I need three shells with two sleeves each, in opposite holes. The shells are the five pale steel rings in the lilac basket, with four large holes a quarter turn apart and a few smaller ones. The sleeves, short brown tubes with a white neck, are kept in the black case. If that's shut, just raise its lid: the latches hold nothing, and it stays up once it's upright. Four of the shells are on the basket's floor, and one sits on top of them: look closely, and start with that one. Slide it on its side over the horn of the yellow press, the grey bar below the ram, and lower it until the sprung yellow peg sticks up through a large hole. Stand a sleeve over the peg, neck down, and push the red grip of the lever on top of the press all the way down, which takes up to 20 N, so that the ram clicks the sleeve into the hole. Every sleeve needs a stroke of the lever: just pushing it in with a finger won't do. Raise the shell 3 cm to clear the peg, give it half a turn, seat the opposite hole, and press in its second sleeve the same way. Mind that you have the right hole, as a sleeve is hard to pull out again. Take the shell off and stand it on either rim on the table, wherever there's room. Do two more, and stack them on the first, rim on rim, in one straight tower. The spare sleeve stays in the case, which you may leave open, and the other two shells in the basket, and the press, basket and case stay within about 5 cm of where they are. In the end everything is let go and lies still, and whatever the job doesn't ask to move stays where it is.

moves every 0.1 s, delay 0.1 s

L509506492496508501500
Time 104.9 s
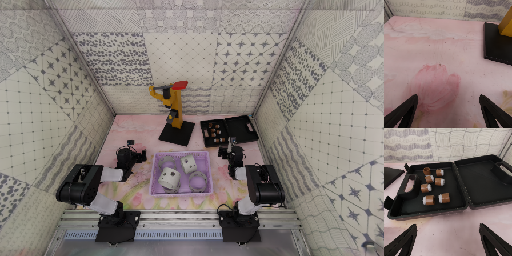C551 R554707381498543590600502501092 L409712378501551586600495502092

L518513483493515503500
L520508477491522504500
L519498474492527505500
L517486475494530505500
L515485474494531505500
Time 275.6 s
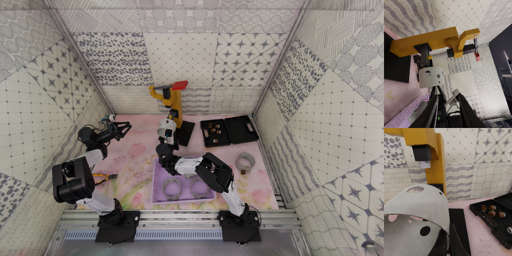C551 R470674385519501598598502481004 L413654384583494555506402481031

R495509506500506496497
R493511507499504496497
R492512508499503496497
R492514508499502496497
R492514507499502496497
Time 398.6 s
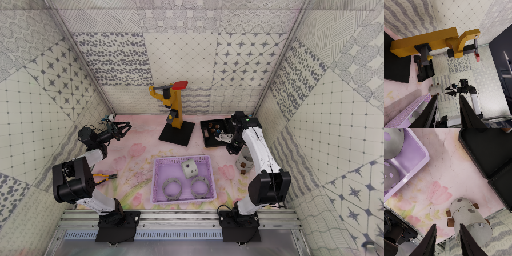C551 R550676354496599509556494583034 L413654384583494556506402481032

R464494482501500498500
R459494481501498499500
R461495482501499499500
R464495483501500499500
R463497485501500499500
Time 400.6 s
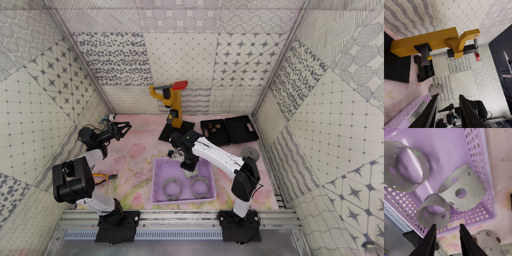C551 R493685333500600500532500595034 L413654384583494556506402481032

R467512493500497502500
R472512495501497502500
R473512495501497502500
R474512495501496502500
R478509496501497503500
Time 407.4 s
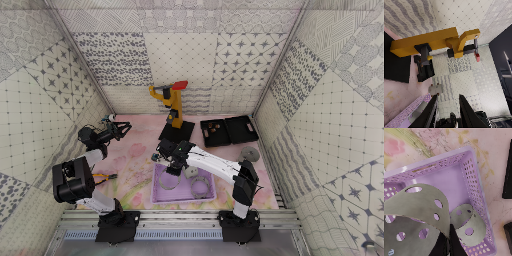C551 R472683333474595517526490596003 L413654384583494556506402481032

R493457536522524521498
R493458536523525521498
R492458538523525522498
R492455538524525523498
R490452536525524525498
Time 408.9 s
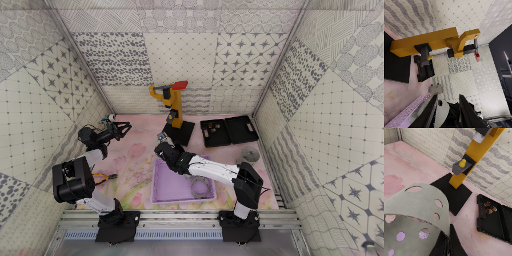C551 R469672364482547586586465537003 L413654384583494556506402481032

R499471529526525528498
R501472527526525528498
R502473526526525528498
R505474525526526528498
R507476525526526527498
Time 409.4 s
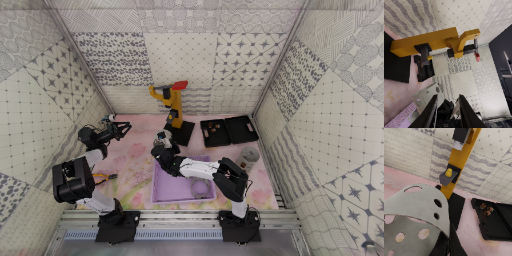C551 R466675373497526597595472510003 L413654384583494556506402481032

R509473523526526526498
R510468521527526527498
R511466521523521525498
R513467520518516523498
R513470517513511519498
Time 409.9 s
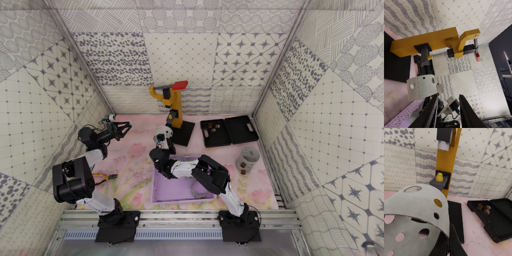C551 R465681381516506598597481485003 L413654384583494556506402481032

R510473515511509517498
R506478512509506515498
R504483510508505513498
R504484509507504512498
R505483510507504512498
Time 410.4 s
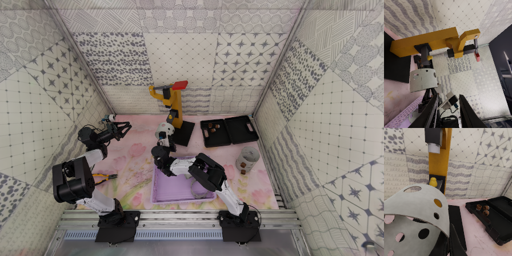C551 R466681385522502597597486478003 L413654384583494556506402481032

R505482510507504512498
R504481510508504513498
R504480507508503513498
R504479505508503513498
R504477504507503512498
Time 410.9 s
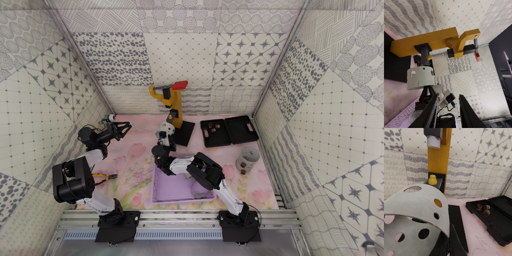C551 R466683387524502597596486477003 L413654384583494556506402481032

R504477504507503512498
R504477504507503512498
R504478504507503512498
R504480503506502511498
R504485502505502509498
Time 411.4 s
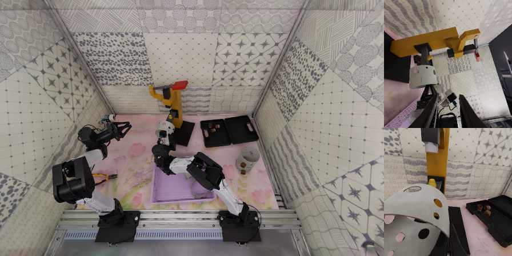C551 R466681388525501597596490475003 L413654384583494556506402481032

R503489500504501507498
R501491499503500505498
R500494499502499503498
R499496500
R499497500
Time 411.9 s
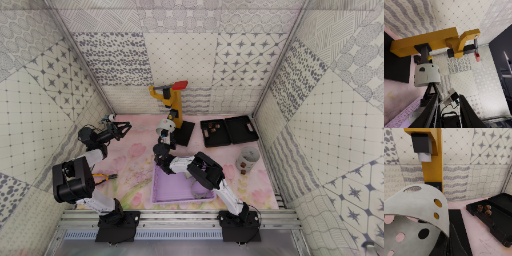C551 R467678389527498596596498473003 L413654384583494556506402481032

R499498500
R499498500
R499498500
R499498500
R499498500
R500498500
R500498499
hold
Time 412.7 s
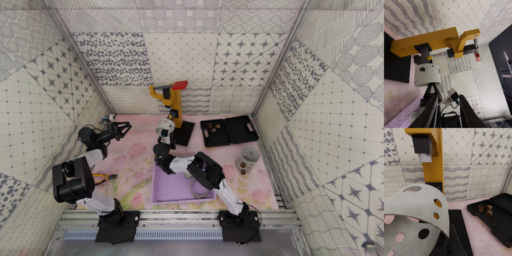C551 R467678389526498597596498474003 L413654384583494556506402481032

hold
R501498499
hold
hold
R500502499
R500504500
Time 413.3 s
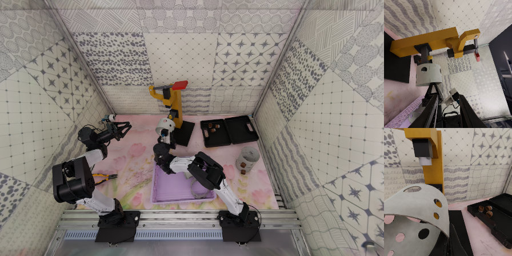C551 R467676389526498597597499474003 L413654384583494556506402481032

R500504500
R500504500
R500503500
R500502500
hold
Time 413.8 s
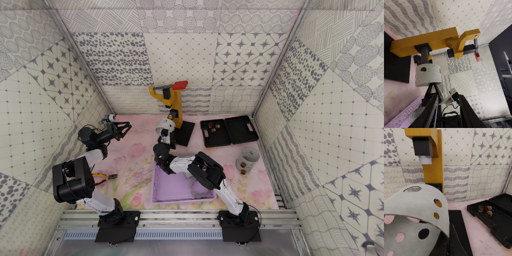C551 R467677389526498597597498474003 L413654384583494556506402481032

hold
R501505503498501498498
R501509506496502497498
R502506515496503498498
R502500523498503501498
R503495531500503503498
R503498534501501503498
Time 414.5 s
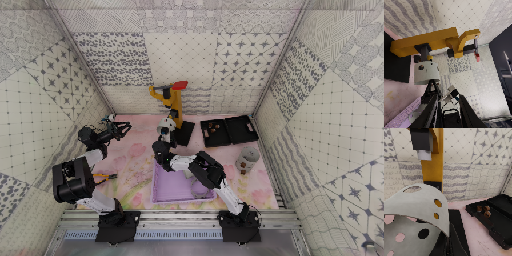C551 R468677392528501596596495472003 L413654384583494556506402481032

R503508534
R503517534
R503520530498501498498
R503518525498502499498
R501515516500502502498
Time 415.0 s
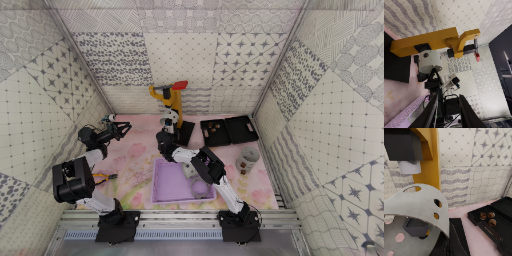C551 R472674404530500595595497470003 L413654384583494556506402481032

R498514510502501504498
R496521506502500503498
R495526505
R496527504501500501498
R497526504
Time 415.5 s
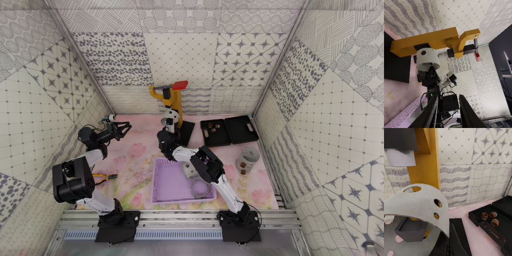C551 R473678406530501595595498470003 L413654384583494556506402481032

R498524503
R499524503500501500498
R499525503
R500526502
R500525502
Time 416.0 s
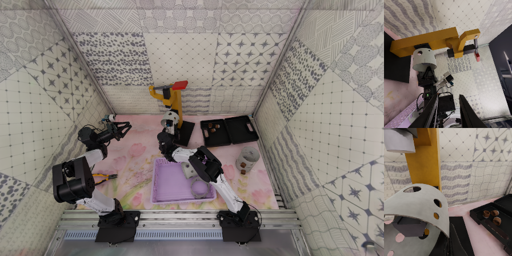C551 R472681407530500595595498470003 L413654384583494556506402481032

R500523502
R500520502
R500519502
R500519502
R500519502
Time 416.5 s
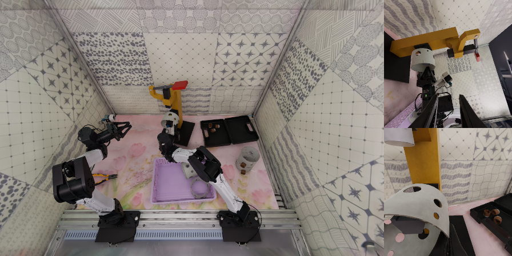C551 R472682407530500595595499470003 L413654384583494556506402481032

R501517502
R501509501
hold
hold
hold
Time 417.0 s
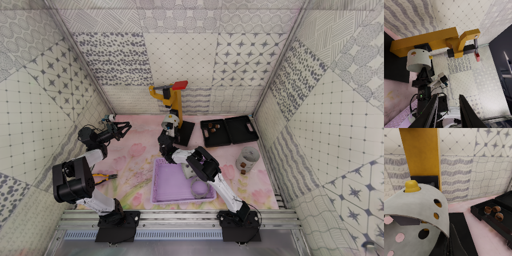C551 R472687407530500595595498470003 L413654384583494556506402481032

R501499501499501500524
R501499501499500500524
R500500501499500499518
hold
hold
hold
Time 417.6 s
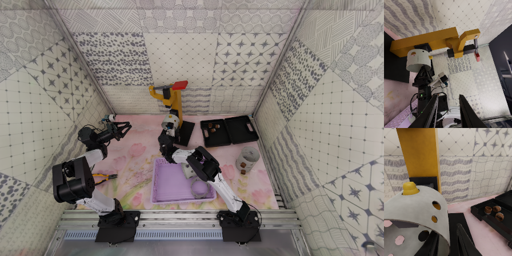C551 R472687407531500595595500469026 L413654384583494556506402481032

R500499492499502499500
R501497484500504500500
R494498474498498497509
R487498466496492493509
R487496466494485489505
R491490472493482487500
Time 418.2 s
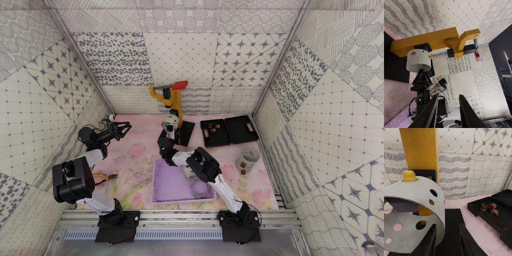C551 R472690402529502596595494471034 L413654384583494556506402481032

R504489481492481485500
R510492485490480482500
R515498488489480480500
R518501490488480479500
R518504489488480478500
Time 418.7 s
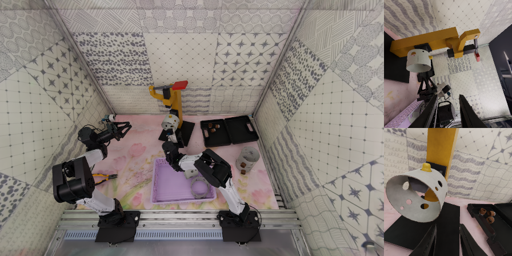C551 R475688394509510599596474494034 L413654384583494556506402481032

R517506487487479478500
R517507486487478478500
R517508486487478478500
R518510487487478478500
R518512487487477478500
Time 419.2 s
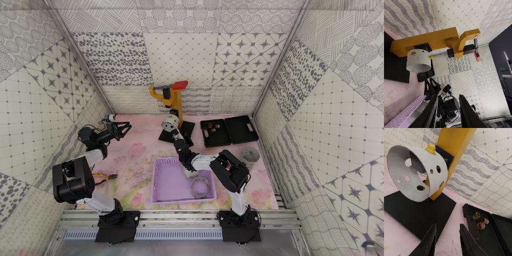C551 R484688391491525596586454520034 L413654384583494556506402481032

R519514487486477478500
R520515487486476478500
R520515488486476478500
R520517488486476478500
R521518490486476478500
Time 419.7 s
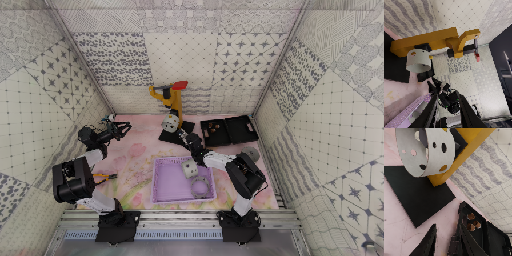C551 R494689390478542588567441545034 L413654384583494556506402481032

R521519491485475479500
R521514494486476480500
R520508498488476481500
R519506500489475482500
R520508500488475482500
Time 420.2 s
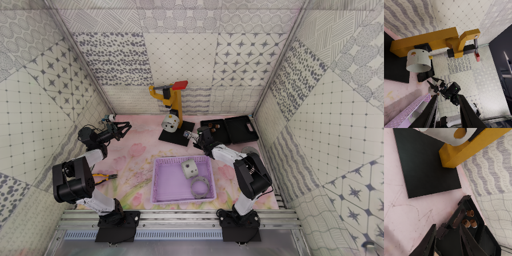C551 R506694392473562574539437567034 L413654384583494556506402481032

R522514502486476481500
R523522502484476480500
R524529502483476480500
R526532502482476480500
R526530503482476481500
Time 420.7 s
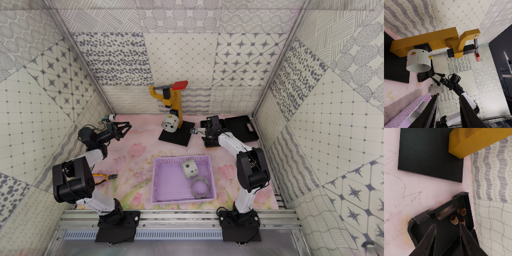C551 R518694399473575560510440580034 L413654384583494556506402481032

R526527503481477481500
R526526502481477481500
R527527500480477481500
R527528497478477482500
R529529495477478481500
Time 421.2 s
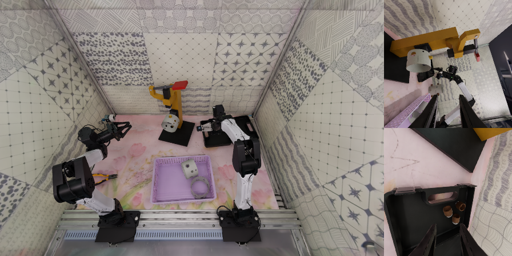C551 R529697410480588543480453586034 L413654384583494556506402481032

R522528497482483485500
R516527496486487489500
R509525496489491493500
R506522499492493495500
R505519501493495497500
